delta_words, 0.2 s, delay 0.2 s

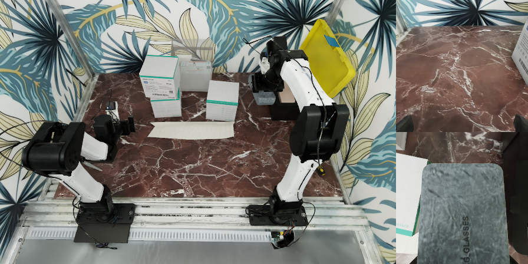R 244 629 628, -5 90 43, 100 2 7, 65. L -338 748 585, -4 35 93, 100 2 3, 95. Camera 832, -1 83 56, 100 1 0

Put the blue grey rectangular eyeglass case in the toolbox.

R right 117 up 10 away 85 tipaway 8 tipright 1 close 6 L right 0
